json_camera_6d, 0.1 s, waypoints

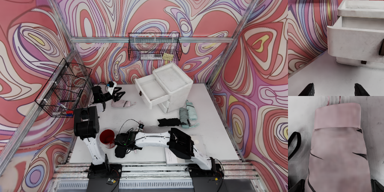R -56 300 869, 4 17 99, 91 41 -11, 79. L -165 -39 928, 81 -39 44, 59 62 -53, 48. Camera 882, 0 -64 -77
{"right": {"position": [-0.056, 0.300, 0.869], "rotation": [0.419, -0.899, 0.132, 0.907, 0.406, -0.109], "gripper": 0.079}, "left": {"position": [-0.165, -0.039, 0.928], "rotation": [0.067, -0.683, -0.727, 0.585, 0.617, -0.526], "gripper": 0.048}}

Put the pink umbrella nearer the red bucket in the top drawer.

{"right": {"position": [-0.057, 0.300, 0.869], "rotation": [0.424, -0.896, 0.134, 0.905, 0.412, -0.107], "gripper": 0.057}, "left": {"position": [-0.165, -0.038, 0.928], "rotation": [0.066, -0.690, -0.721, 0.587, 0.611, -0.531], "gripper": 0.048}}
